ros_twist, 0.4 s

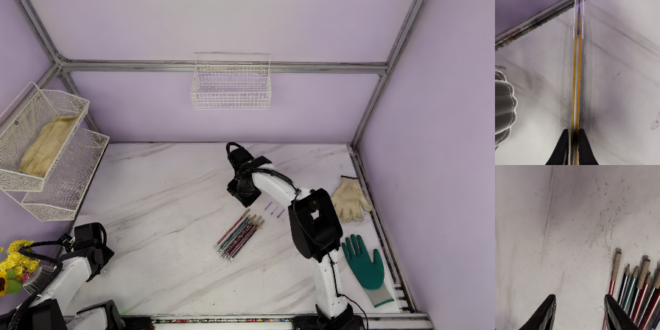R 401 -46 82, 20 21 -96, -61 -74 -29, 46. L 192 421 31, 26 44 -86, 85 -52 -1, 6. Camera -117 -57 906, 63 -2 -78, -1 -100 1

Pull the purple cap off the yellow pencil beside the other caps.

right_twist: {linear: {x: 0.000, y: 0.000, z: 0.000}, angular: {x: 0.00, y: 0.00, z: 0.00}}
right_gripper: {position: 0.046}
left_twist: {linear: {x: 0.123, y: -0.223, z: 0.026}, angular: {x: 0.02, y: 0.04, z: -1.06}}
left_gripper: {position: 0.000}
